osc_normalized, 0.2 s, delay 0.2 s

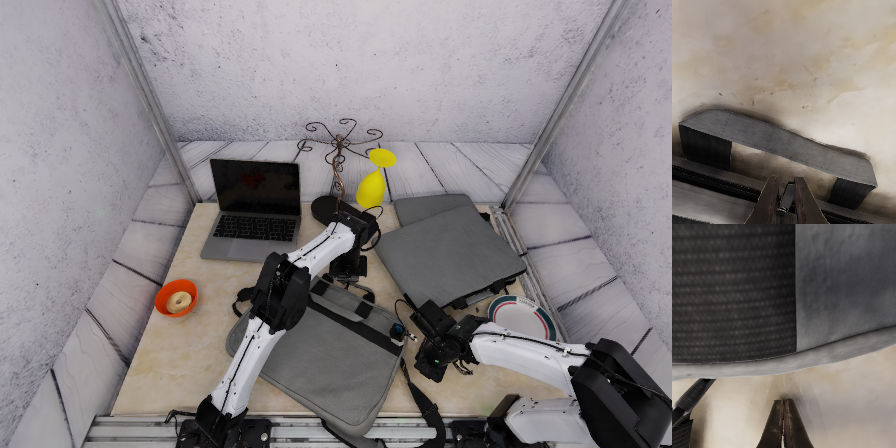R 165 -162 15, 12 15 -98, 85 -53 2, 0. L 391 24 39, 1 -1 -100, -5 -100 1, 10. Camera -128 63 876, 66 0 -75, 0 -100 1

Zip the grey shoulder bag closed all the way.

[0.002, 0.000, -0.004, 0.005, -0.005, -0.004, 1.00, 0.000, 0.000, 0.000, 0.000, 0.000, 0.000, 1.00]
